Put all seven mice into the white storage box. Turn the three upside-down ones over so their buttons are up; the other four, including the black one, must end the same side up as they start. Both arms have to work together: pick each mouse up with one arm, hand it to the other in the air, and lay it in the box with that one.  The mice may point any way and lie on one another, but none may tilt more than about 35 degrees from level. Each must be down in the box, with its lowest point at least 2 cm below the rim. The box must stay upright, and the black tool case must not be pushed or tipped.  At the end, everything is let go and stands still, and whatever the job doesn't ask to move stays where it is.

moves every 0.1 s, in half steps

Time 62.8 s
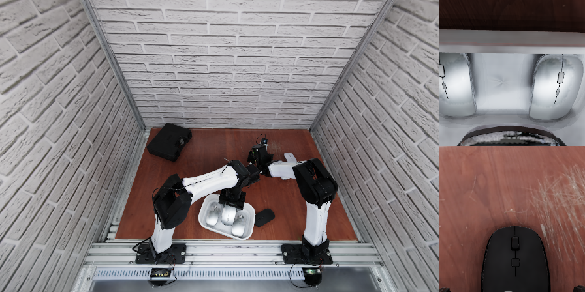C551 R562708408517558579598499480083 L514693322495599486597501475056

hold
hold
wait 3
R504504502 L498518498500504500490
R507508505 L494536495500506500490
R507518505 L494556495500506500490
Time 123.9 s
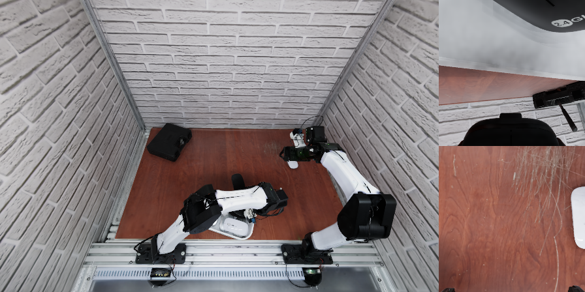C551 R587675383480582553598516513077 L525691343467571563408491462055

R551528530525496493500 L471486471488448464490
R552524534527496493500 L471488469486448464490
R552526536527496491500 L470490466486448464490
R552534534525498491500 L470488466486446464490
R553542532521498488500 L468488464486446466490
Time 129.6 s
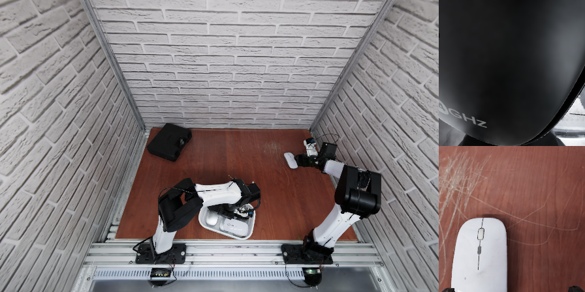C551 R620701400491569572599499514077 L506709328476595518473511404055

hold
R498500500 L500500500500500500514
R496502500 L500500500500500500508
R492504499 L500480500500500500505
R490506499 L498460500
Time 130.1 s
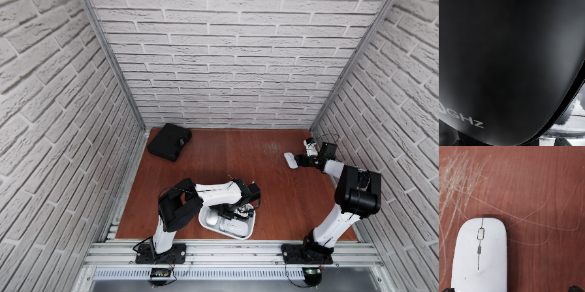C551 R620701400491569572599499514077 L506708328477596518473511404063

R488508499 L502432502498494496500
R486510498 L505406507499486492500
R488512499 L502416504501486492500
R486514498 L501422510500476486500
R482516498 L502430516500466482500
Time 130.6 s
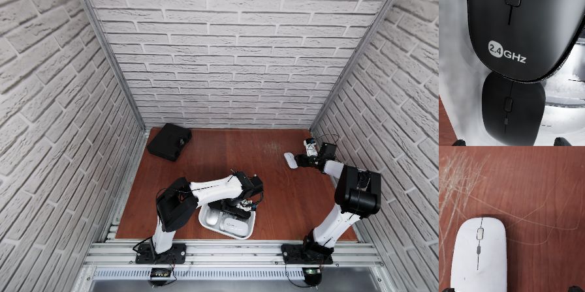C551 R619702400491569572599498514077 L508699330479596516481512402063

R480518498 L507430527499458478500
R478520497 L513430530499454474500
R480518500502500500500 L513436528499454474500
R480516500504500500500 L513440526499454474500
R482516500508500501500 L515444528497454473516
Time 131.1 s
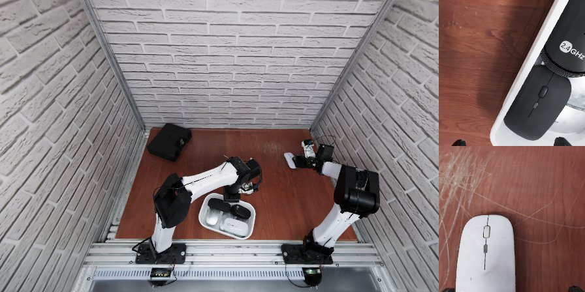C551 R617704400491568572599499514077 L511690338490599512512513402066

R482516502508500501500 L519446530497452473516
R481512504510500501500 L518450534497452473509
R481510506510500501500 L520456533497452473500
R481506506510500501500 L520464533495452475500
R483506504510500503500 L522466535495452475500
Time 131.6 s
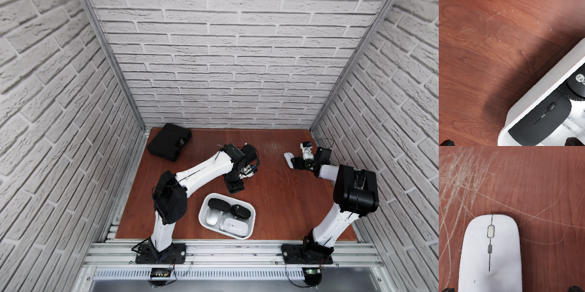C551 R616706400491565575599498513077 L514682346503599511543508410078

R483506504510498503500 L524464539495452473500
R484508502508498503500 L524464539497452473500
R481508504508498503500 L524462539497452471500
R480506502508498503500 L525462541497454471500
R480506502508498503500 L529462546499452470500
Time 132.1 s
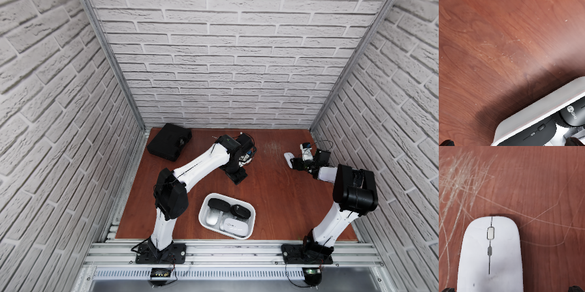C551 R616707400491562578599498512077 L517677353514598511568499427078

R480504502506496503500 L532464552499452470500
R482504502506496503500 L534464552501452470500
R482504502506496503500 L536464554502452468500
R480506500506496503500 L534464556502452468500
R480508500504496502500 L536464558502452468500
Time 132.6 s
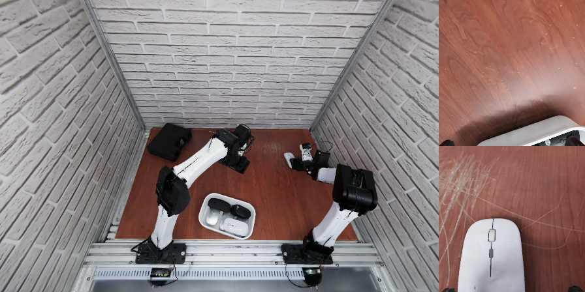C551 R615708400491560579599498512077 L521673362524596516586486451078

R480508500 L535464562504452468500
R480506500 L535466560504452468500
R480506500 L535466560504450468500
R480506498504498502500 L537466563506452466500
R482506498 L530468550507464475500
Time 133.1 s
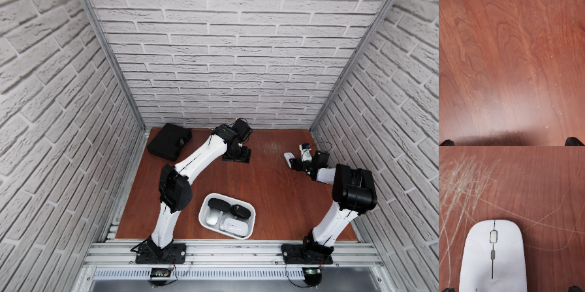C551 R615708401491559580599498513077 L526671371532592524594473478078

R482506498 L529472548507472477500
R488504501 L527474545506476481500
R494500501 L527476547506478483500
L523478543508482485500
L518478534508486487500
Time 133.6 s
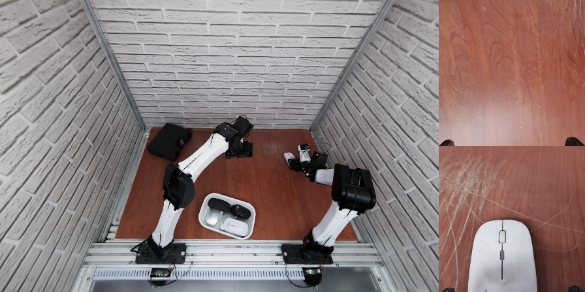C551 R613709401490558581599498513077 L529671377535589528594466492078

L515480528507490489500
R498502500 L517482528509494491500
L517486530509496491500
L517490530509496491500
L515486526509496493500
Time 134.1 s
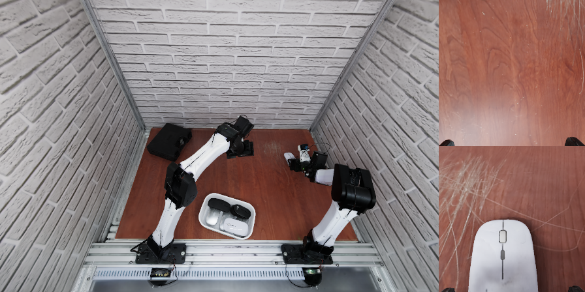C551 R613709401490558581599498513077 L531672380536589529593464495078

L514482522509498493500
L512478519509498493500
L510478515509500493500
L508478515509500493500
L508478515509500495500
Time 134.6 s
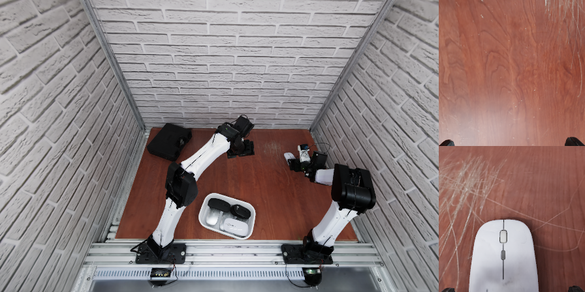C551 R613709401490558581599498513077 L532672381536588530593463496078

L507478513509500495500
L505484511506500497500
L502496504
hold
hold
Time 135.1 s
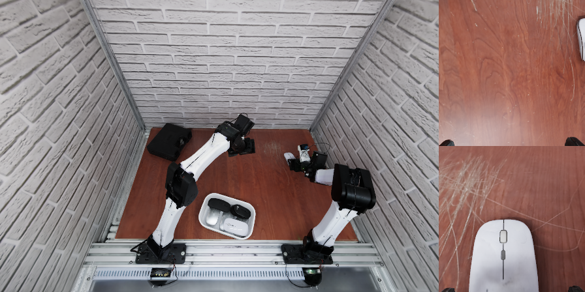C551 R613709401490558581599499513077 L533670382538586533592461495078

hold
R494506501500496500500
R487510505500494500500
R487520505500494500500
R493522505
R499516506
R502512504
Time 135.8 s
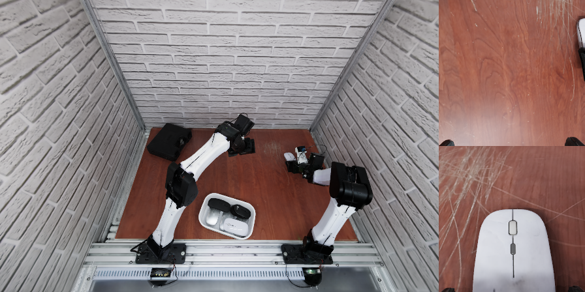C551 R611714400488560579599500515077 L533670382538586533592461495078

R504508504
R504508504
R504508504
R502508504
R504510504
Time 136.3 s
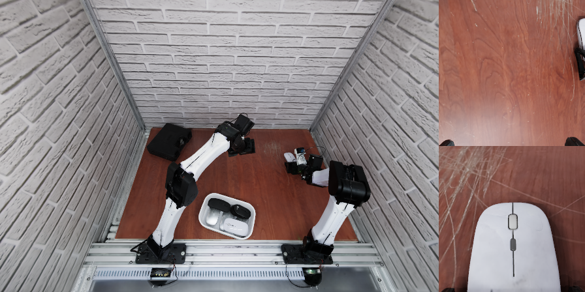C551 R611717401487560579599500516077 L533670382538586533592461495078

R502504504
hold
hold
hold
R502498500502500498464
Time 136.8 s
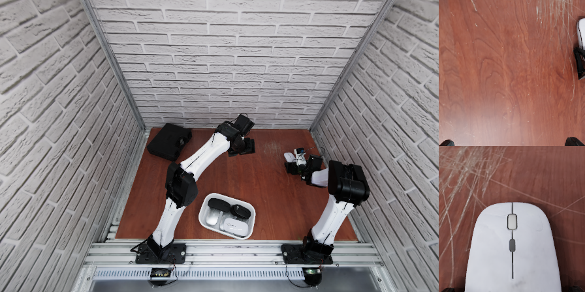C551 R611718401488559580599499516069 L533670382538586533592461495078

R502500500500500498464
R502500500500500500480
R502500502500500500486
R502500500500500500486
R502500500500500500486
R500480500
R496462500
R477452491
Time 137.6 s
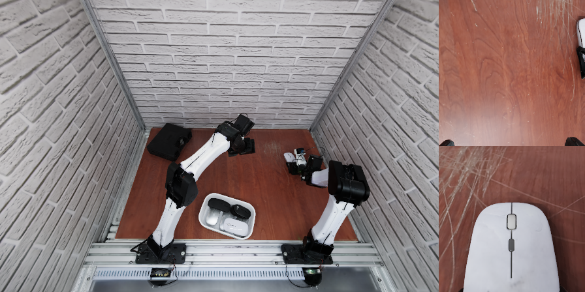C551 R610717400487559579599500516056 L533670382538586533592461495078

R459440485502500498490
R444436483511502493490
R442440483517506492490
R448444484521510490490
R455438491527514489490
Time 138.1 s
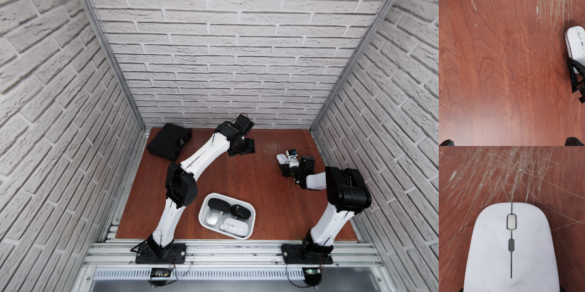C551 R596713394486559579598496520056 L533670382538586533592461495078

R458426497534514488490
R458418501538516488490
R458418501540516488490
R458418501539518490490
R460418499539518490490
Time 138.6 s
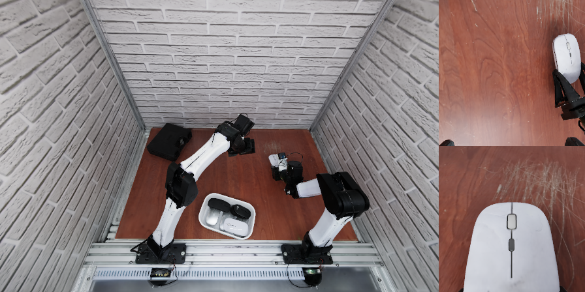C551 R583709390491550586597485519056 L533670382538586533592461495078

R462416500539518490490
R462416498539520492490
R460418497541520493490
R460420495539520494490
R460422493539520494490
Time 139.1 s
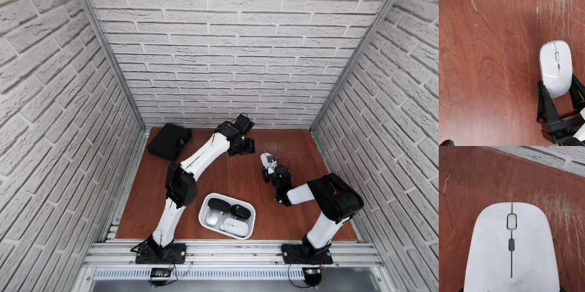C551 R569702386496537593596475515056 L533670382538586533592461495078

R463428492537520494490
R463434488537520494490
R463444486533520492490
R464446484533520492490
R464444484533522492490
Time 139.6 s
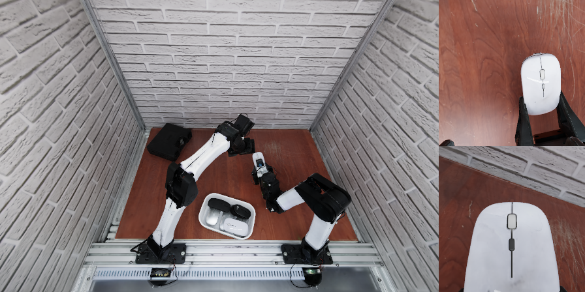C551 R556697382500523597593466509056 L533670382538586533592461495078

R461438487535522494490
R459434489535520496490
R461432491532520500490
R478440495526518503490
R484446496522518505490
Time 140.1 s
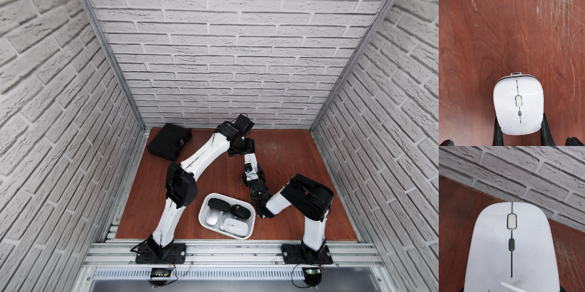C551 R545691378504509599591459500056 L533670382538586533592461495078

R486454496518516504490
R482462496513514506490
R482466496511510505490
R490470499509510505490
R494472499507510505490
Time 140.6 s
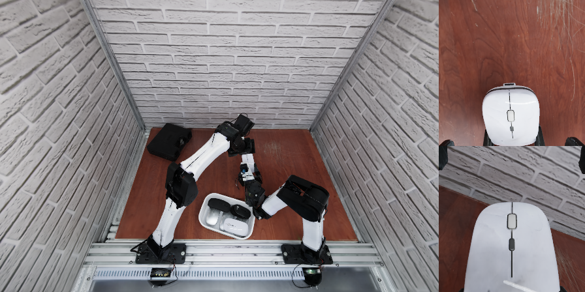C551 R541688376506505600590457496056 L533670382538586533592461495078

R492474499507508507490
R488476499507508507490
R486476498505508507490
R488478499505508507490
R496480500503508506490
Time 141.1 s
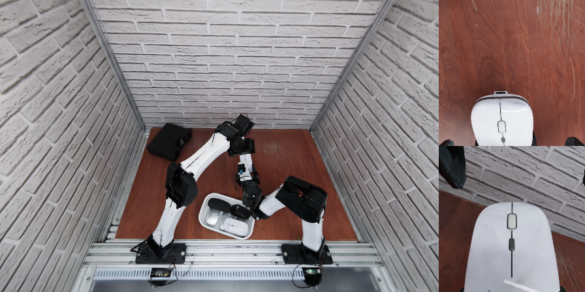C551 R538687375507503600591458495056 L533670382538586533592461495078

R502484502504508504490
R504486502504508504490
R504484502504506504490
R502484502504506504490
R502486502504504504490
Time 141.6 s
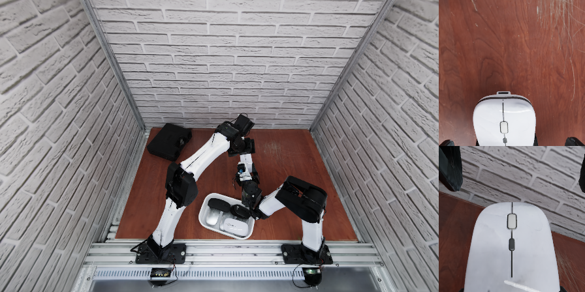C551 R538686376509503600591459493056 L533670382538586533592461495078

R500488502
R502492500
R500494500
R500494500
R500494500
R500494500
R500494500
R500494500
R500494500
R500494500
R500496500
R500496500
hold
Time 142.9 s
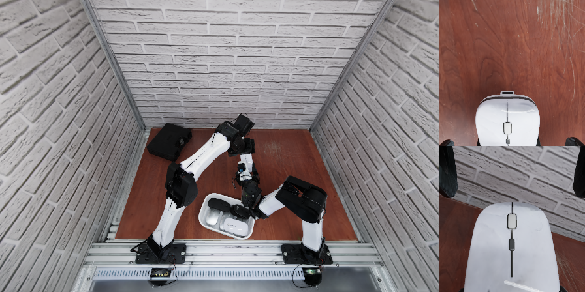C551 R538685376510502599591460492056 L533670382538586533592461495078

hold
hold
hold
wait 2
L506514501
L512526501
